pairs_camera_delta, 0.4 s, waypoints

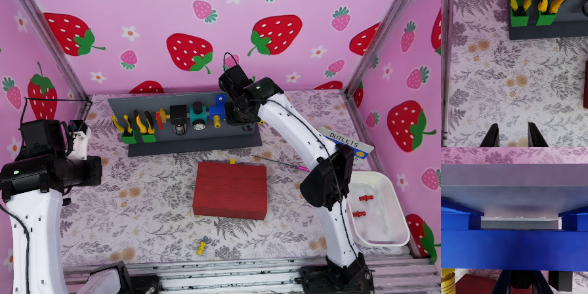R 59 -95 872, -6 7 100, 99 -8 7, 21. L -324 60 687, -3 6 100, 100 -3 4, 26. Camera 874, 1 -55 -84

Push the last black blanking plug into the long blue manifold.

R: grip=+15 | L: position x=+0 y=+0 z=-1 rotation rx=+0.1 ry=+0.0 rz=-0.2 grip=+1
